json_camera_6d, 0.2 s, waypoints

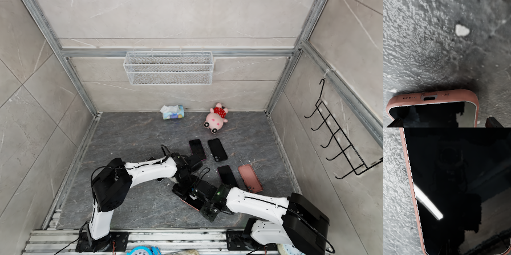R 75 371 814, -13 55 82, 60 -61 51, 0. L -14 305 861, 18 72 67, 61 -62 50, 72. Camera 888, 0 -64 -77
{"right": {"position": [0.075, 0.371, 0.814], "rotation": [-0.785, -0.565, 0.253, 0.605, -0.610, 0.512], "gripper": 0.000}, "left": {"position": [-0.014, 0.305, 0.861], "rotation": [-0.774, -0.313, 0.551, 0.606, -0.617, 0.502], "gripper": 0.072}}

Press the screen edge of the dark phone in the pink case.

{"right": {"position": [0.086, 0.384, 0.819], "rotation": [-0.788, -0.534, 0.306, 0.610, -0.612, 0.504], "gripper": 0.000}, "left": {"position": [-0.019, 0.315, 0.868], "rotation": [-0.780, -0.312, 0.543, 0.606, -0.594, 0.529], "gripper": 0.071}}
